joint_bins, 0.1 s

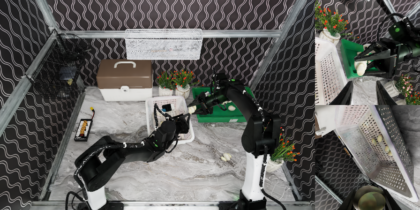R joints 8 122 111 -68 -49 42, 424 -113 176, 1 78 -63, -46 -56 -69, 41. L joints -51 103 54 43 -16 -42, 363 -69 203, 82 -57 -11, -37 -67 64, 37. Camera -124 56 884, 63 0 -78, 0 -100 0

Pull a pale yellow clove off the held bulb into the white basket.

128 129 129 127 128 127 88 128 128 129 127 127 128 97
